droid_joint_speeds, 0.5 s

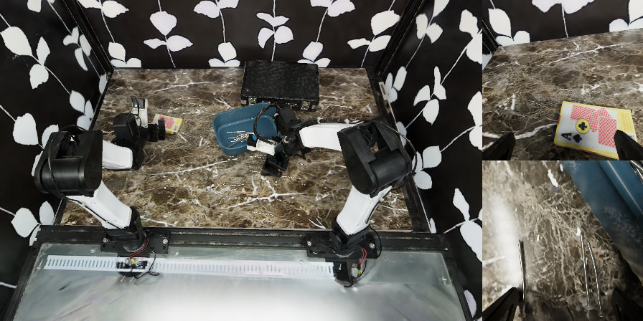R joints 28 98 51 -26 -19 -45, 275 -96 14, 11 42 -90, 97 -26 -1, 85. L joints 4 92 25 45 1 9, 403 324 80, 92 4 -40, -1 -99 -12, 95. Camera -193 -35 842, 50 3 -87, 3 -100 -2

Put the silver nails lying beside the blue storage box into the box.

[0.00, -0.01, 0.00, 0.00, 0.00, 0.01, 0.54, 0.00, 0.00, 0.00, 0.00, 0.00, 0.00, 0.00]
